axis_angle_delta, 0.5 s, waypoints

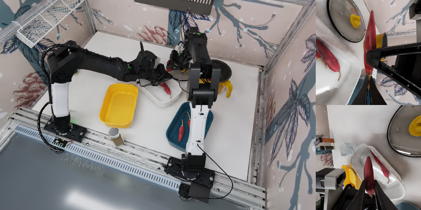R 426 -75 152, 4 59 -81, 21 -79 -57, 21. L 378 -92 137, 56 -67 -49, 14 -51 85, 4. Camera -252 -246 842, 53 18 -83, 33 -94 0

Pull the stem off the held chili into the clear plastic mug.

right position: 0.0 0.0 0.0; rotation: -0.49 -0.76 0.43 0.3; gripper: 1.9
left position: 0.0 -0.2 0.1; rotation: -0.59 -0.50 -0.63 0.8; gripper: 1.1
